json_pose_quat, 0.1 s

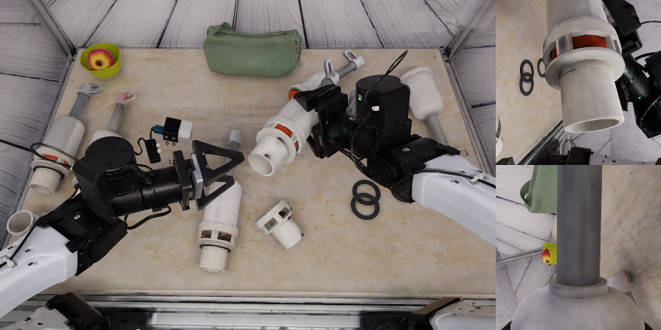R 386 -98 188, 68 55 -48, -41 -26 -87, 71. L 241 40 225, 35 -92 -19, -3 -21 98, 85. Camera 5 1 695, 47 2 -88, 1 -100 -1
{"right": {"position": [0.386, -0.098, 0.188], "rotation": [0.463, -0.767, 0.391, -0.210], "gripper": 0.071}, "left": {"position": [0.241, 0.040, 0.225], "rotation": [0.620, 0.764, 0.100, 0.145], "gripper": 0.085}}

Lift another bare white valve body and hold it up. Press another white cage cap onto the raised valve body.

{"right": {"position": [0.351, -0.054, 0.207], "rotation": [0.572, -0.770, 0.236, -0.155], "gripper": 0.054}, "left": {"position": [0.230, 0.045, 0.238], "rotation": [0.664, 0.745, 0.052, -0.038]}}
